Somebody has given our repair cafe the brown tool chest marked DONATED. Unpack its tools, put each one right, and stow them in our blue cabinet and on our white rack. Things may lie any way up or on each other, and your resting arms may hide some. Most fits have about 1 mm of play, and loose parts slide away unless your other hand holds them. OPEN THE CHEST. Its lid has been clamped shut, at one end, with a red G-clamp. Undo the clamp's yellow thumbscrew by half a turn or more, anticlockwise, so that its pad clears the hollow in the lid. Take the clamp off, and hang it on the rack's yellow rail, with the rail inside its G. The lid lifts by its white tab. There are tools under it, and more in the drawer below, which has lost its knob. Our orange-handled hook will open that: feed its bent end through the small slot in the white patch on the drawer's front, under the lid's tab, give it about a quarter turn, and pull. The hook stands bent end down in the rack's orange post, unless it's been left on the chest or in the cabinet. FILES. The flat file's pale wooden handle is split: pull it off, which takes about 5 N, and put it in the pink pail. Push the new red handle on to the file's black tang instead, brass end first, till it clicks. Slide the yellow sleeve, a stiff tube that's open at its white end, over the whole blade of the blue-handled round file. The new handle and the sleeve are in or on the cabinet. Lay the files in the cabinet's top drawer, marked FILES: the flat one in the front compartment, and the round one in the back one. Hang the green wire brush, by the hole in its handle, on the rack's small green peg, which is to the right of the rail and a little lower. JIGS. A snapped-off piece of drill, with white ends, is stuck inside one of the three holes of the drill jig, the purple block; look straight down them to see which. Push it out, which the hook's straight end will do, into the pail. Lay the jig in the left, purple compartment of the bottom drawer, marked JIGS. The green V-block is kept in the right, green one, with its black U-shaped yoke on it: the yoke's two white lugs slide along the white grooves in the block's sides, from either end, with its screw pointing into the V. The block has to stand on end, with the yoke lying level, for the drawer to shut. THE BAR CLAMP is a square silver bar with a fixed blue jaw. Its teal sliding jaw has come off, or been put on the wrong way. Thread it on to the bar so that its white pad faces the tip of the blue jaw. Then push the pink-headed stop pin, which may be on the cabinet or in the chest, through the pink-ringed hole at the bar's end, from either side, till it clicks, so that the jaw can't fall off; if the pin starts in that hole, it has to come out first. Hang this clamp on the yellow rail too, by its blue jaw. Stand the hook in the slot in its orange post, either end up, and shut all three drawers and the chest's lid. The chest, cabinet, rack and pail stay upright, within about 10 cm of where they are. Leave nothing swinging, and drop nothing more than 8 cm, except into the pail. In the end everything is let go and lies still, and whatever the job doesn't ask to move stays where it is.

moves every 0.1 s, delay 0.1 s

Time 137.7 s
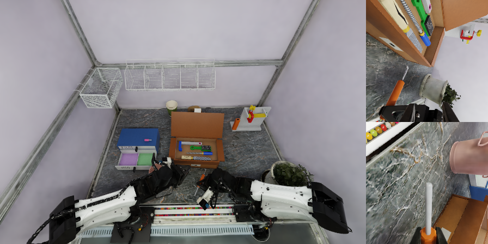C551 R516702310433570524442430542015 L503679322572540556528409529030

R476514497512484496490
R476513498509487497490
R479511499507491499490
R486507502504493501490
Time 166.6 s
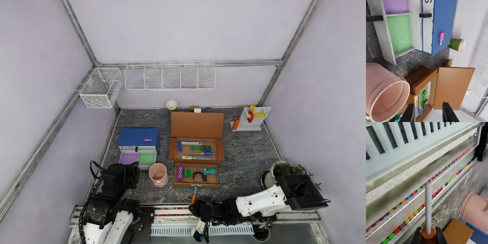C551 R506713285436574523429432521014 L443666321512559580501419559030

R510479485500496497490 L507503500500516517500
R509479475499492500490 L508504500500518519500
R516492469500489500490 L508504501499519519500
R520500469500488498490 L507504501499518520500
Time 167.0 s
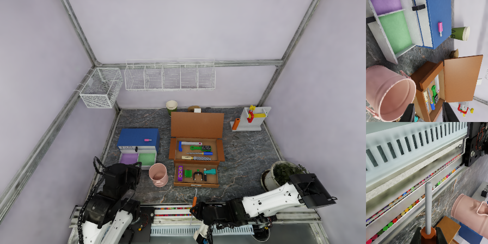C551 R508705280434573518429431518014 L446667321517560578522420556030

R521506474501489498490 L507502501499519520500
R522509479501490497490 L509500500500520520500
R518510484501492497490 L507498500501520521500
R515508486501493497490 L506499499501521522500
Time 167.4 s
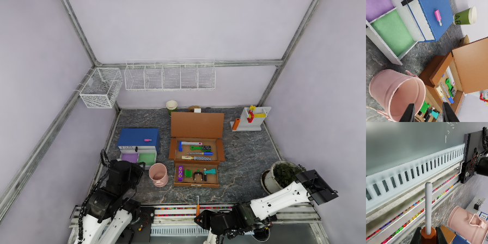C551 R512703271431572509429431509014 L449668321521563574547427549030

R510507491501496497490 L505500499501521522500
R507507496501498498490 L504500499501520522500
R505508499 L506500498501521522500
R505507500 L506500498502522522500
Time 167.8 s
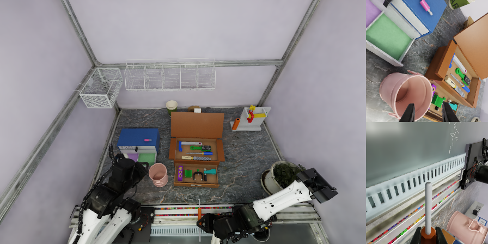C551 R514703268431572507428431506014 L452668322524566571569437535030

R504507500 L505500498502522522500
R504506500 L504500498502521522500
R503505500 L506500498502522522500
R501502500 L506500499502522521500
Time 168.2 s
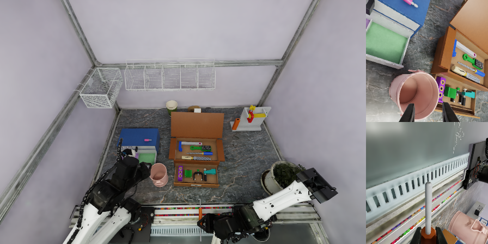C551 R515705268432573507427432505014 L455668321527569567586452516030

L505500499502521521500
L504499499502521520500
L505499499503521520500
L505499499503521520500
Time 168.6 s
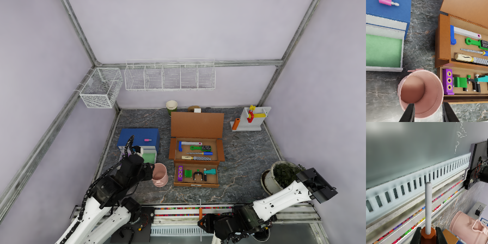C551 R516705268432573507427432505014 L458669321528573563595468495030

L505500498503522520500
L505499499503522520500
L504500499503521519500
L505500499503522519500
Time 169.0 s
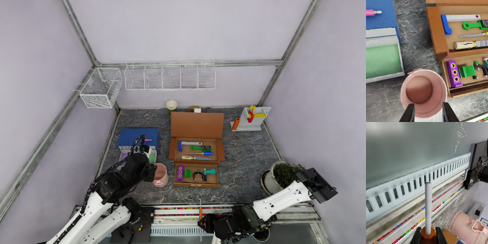C551 R516705268432573507427432505014 L460669321528575559596483476030

L505500499503522519500
L505499499503522519500
L505499499503522519500
L505500499503522519500
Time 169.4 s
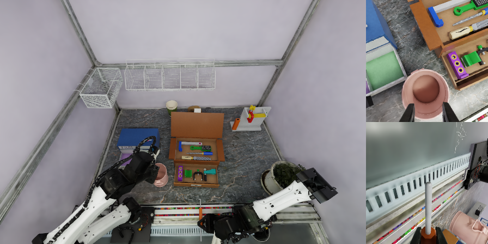C551 R515705268432573507427432505014 L463670321528579555589500454030

L505500499503522518500
L505500499503521517500
L502499499502515513500
L503499499502513511500
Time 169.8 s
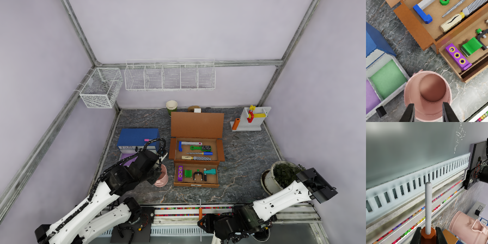C551 R515705268432573507427432505014 L466670321527582551574517435030

L503499499501512510500
L503499499500510508500
L501498499500506506500
L499498499500503504500
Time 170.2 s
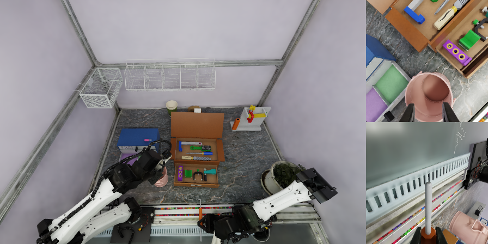C551 R515705268432573507427432505014 L468671321526583550564524427030

L498497499
L497497499
L497497499
L498498499
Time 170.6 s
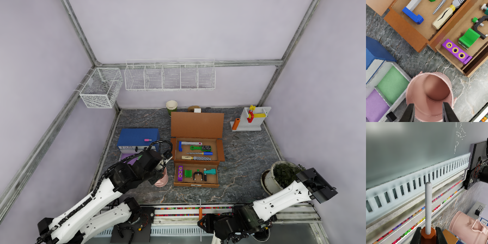C551 R515705268432573507427432505014 L468671321525583549562525426030

hold
hold
hold
hold
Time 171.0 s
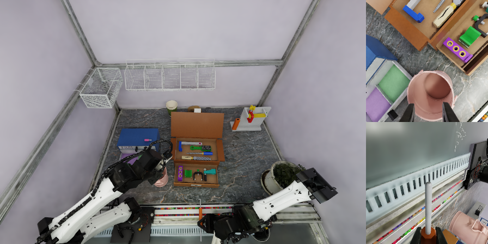C551 R515705268432573507427432505014 L468670321524584549562526426030

hold
L502500501501507504500
L504501501503514509500
L506503500503520513500
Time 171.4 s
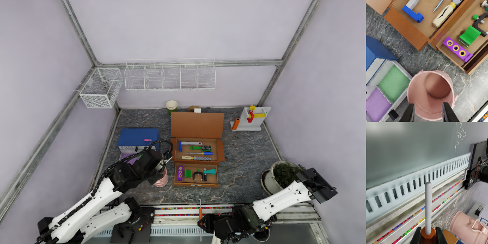C551 R515705268432573507427432505014 L468670321524584549559527424030

L508504500504523515500
L508504500504524516500
L508504501504524516500
L508504501504524516500
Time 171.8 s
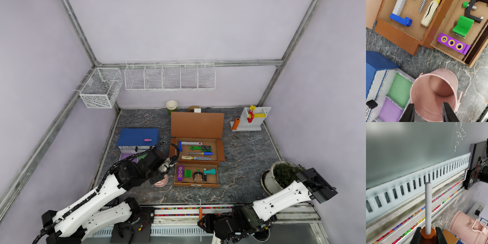C551 R515705268432573507427432505014 L470672321522586546540535415030

L508504501504525516500
L509505500504525516500
L509504500504525515500
L509505501504526515500
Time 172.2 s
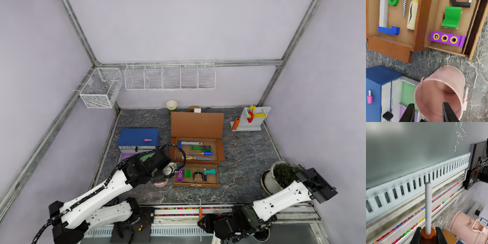C551 R515705268432573507427432505014 L474674321518589543508542410030

L509506501503526515500
L510507501503526515500
L511506501503526514500
L512507502503526514500
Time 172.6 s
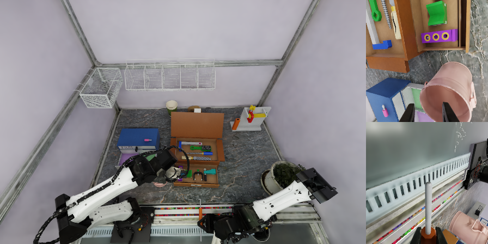C551 R515705268432573507427432505014 L476676321514590540478543412030

L512507502503526514500
L513508502503526514500
L513509502503526513500
L512510502503525513500
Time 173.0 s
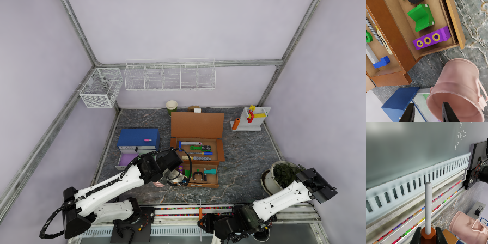C551 R515705268432573507427432505014 L480679321510592539451538422030

L512511502503525513500
L512513502503525513500
L512514502502525513500
L512516501502525513500
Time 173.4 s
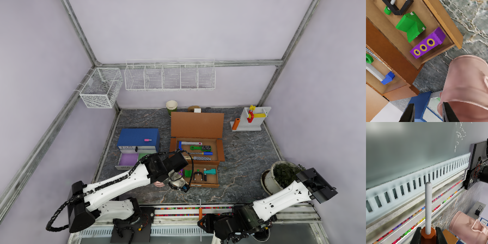C551 R515705268432573507427432505014 L483682322508592539429532438030

L512518501501525513500
L512521500501525513500
L510524500501525514500
L509528499500524514500
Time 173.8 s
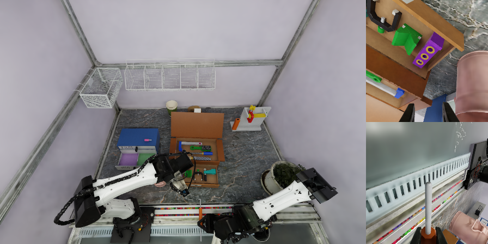C551 R515705268432573507427432505014 L488686322506592539412523458030

L507532498499523515500
L506534497499521514500
L505533497499519512500
L503528497499516510500
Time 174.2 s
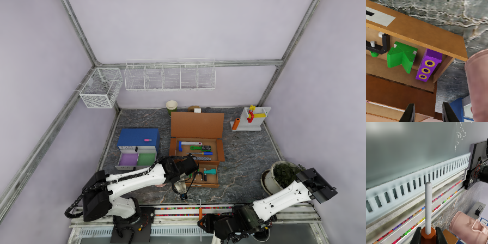C551 R515705268432573507427432505014 L491694323502592538403511478030

L501524497499513509500
L500522497499510507500
L498521496498508507500
L496520496498507507500
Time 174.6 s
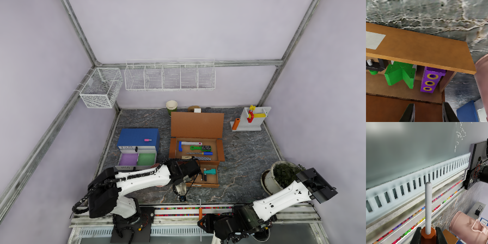C551 R515705268432573507427432505014 L493699323501592539401505490030

L495519495498506507500
L494519494497506507500
L493519494497505507500
L492517494497504506500
